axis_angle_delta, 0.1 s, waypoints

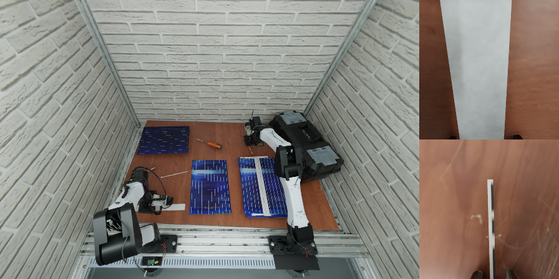R 571 -192 14, 39 9 -92, 22 -98 0, 21. L 153 348 14, -2 0 -100, -100 -4 2, 41. Camera -122 63 878, 64 0 -77, 1 -100 0

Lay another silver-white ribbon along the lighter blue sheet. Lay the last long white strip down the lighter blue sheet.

right position: -0.4 0.0 -0.4; rotation: 0.01 1.00 0.02 1.2; gripper: 0.0
left position: 0.2 0.0 -0.4; rotation: 0.89 -0.46 0.00 0.4; gripper: 2.5
